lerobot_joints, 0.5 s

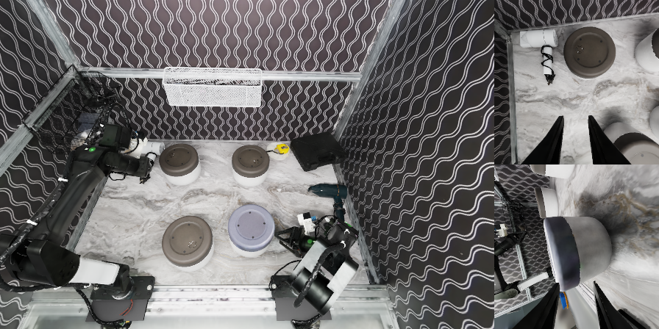R joints -44 67 26 -82 -57 -38, 133 -239 105, 36 81 -46, -19 -43 -89, 46. L joints -9 80 82 -61 0 -1, 341 250 242, 51 -7 -86, -14 -99 0, 34. Camera -153 -94 885, 62 -3 -78, -1 -100 3
{"right_j1.pos": -44.1, "right_j2.pos": 66.7, "right_j3.pos": 25.9, "right_j4.pos": -82.0, "right_j5.pos": -56.6, "right_j6.pos": -38.0, "right_grip.pos": 50, "left_j1.pos": -9.3, "left_j2.pos": 80.5, "left_j3.pos": 82.5, "left_j4.pos": -60.5, "left_j5.pos": -0.1, "left_j6.pos": -0.8, "left_grip.pos": 36}

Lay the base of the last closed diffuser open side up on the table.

{"right_j1.pos": -45.5, "right_j2.pos": 69.3, "right_j3.pos": 27.1, "right_j4.pos": -85.3, "right_j5.pos": -57.3, "right_j6.pos": -43.4, "right_grip.pos": 48, "left_j1.pos": -9.3, "left_j2.pos": 80.5, "left_j3.pos": 82.5, "left_j4.pos": -60.5, "left_j5.pos": -0.1, "left_j6.pos": -0.8, "left_grip.pos": 37}
